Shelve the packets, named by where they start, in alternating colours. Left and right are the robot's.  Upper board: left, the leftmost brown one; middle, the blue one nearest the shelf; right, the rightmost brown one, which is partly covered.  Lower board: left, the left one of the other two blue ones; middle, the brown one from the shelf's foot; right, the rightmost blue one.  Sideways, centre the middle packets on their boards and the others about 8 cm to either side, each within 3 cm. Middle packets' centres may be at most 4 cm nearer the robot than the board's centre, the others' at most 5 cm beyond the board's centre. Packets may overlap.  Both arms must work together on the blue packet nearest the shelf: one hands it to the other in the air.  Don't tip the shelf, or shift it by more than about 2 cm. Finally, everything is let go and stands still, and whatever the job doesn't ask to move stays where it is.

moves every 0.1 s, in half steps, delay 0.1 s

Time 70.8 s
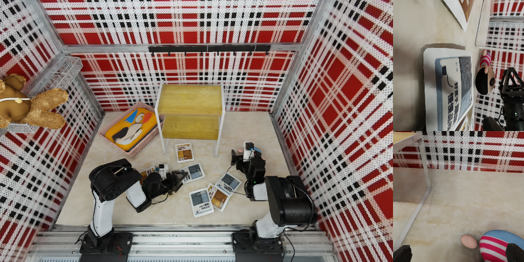C551 R556693379492525597600498509088 L486714352578533554526405520040

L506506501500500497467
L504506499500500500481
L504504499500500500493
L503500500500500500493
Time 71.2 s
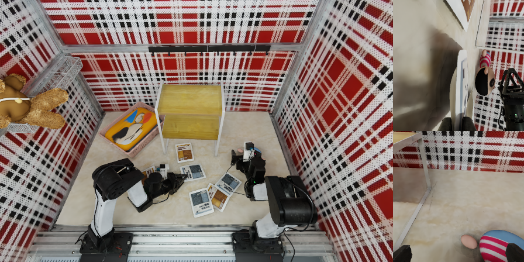C551 R556693379492525597600498509088 L487714352578532554525405520008

L502488499500500500493
L502478499
L499458496
L496446495
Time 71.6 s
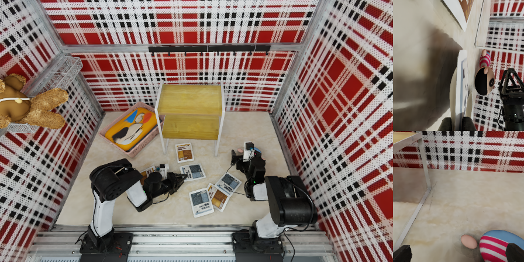C551 R556693379492525597600498509088 L487711352578532554525405520008

L496462495
L499486496
L499512496
L499514496
